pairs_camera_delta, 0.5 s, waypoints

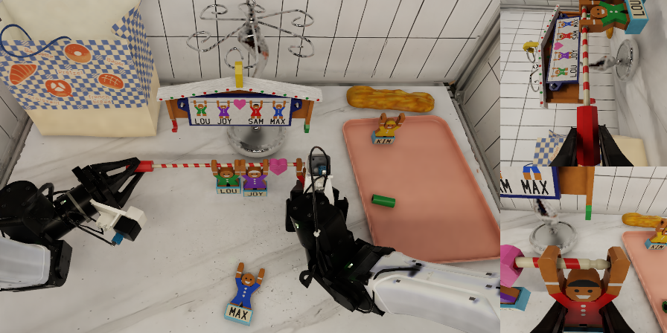R 111 37 689, -1 -56 83, 100 -2 -1, 35. L -211 4 669, 73 -56 38, 3 59 81, 20. Camera 714, 1 -56 -83

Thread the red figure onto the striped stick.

R: position x=-38 y=+1 z=+2 rotation rx=+0.0 ry=+0.9 rz=+0.8 grip=-35 | L: rotation rx=-0.1 ry=+0.1 rz=-0.1 grip=-20
